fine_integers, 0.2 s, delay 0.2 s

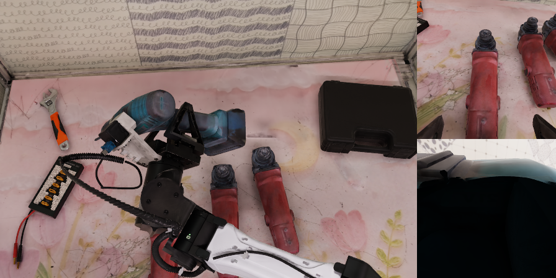R 399 113 333, 99 -15 7, -14 -60 79, 61. L 124 150 126, 86 1 -52, 6 -99 8, 89. Camera 59 60 899, 46 0 -89, 0 -100 0
39875,11303,33265,16277,6508,16154,6087,12437,14957,12567,26949,1401,15228,8888

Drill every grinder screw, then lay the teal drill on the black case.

39778,12126,31130,13662,9992,12621,2127,12438,14957,12583,26958,1388,15239,8886
